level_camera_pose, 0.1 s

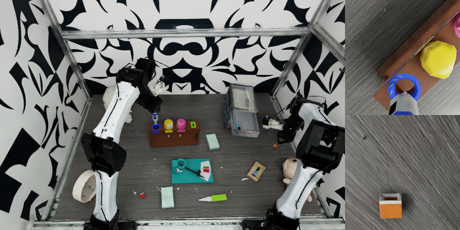R 533 823 512, 3 100 2, 57 -3 82, 36. L -78 634 551, 23 94 27, 75 1 -67, 40. Camera 889, 0 78 63, 100 0 0
R633706378503600502557497582036 L480658388523594527575501433040

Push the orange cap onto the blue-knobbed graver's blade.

R633706377503600500557499582037 L480658387523593528574502433000
